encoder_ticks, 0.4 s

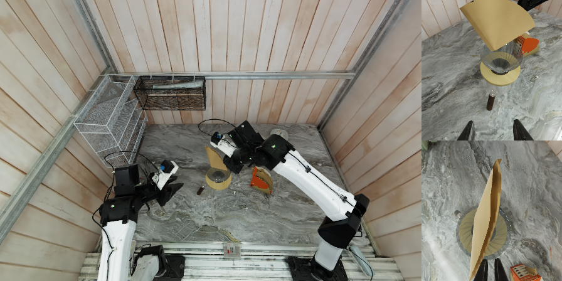R joints 47 108 119 -65 0 -11, 320 40 294, 39 45 -81, 83 -55 10, 8. L joints 9 51 57 -54 46 39, 235 220 276, 57 -64 -52, -74 -67 1, 37. Camera -65 73 892, 62 4 -78, 2 -100 -3
2582,3273,3401,1307,2043,1922,8,2152,2628,2694,1431,2572,2493,37

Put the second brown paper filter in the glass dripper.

2608,3318,3452,1240,2107,1935,5,2152,2628,2694,1431,2572,2493,38
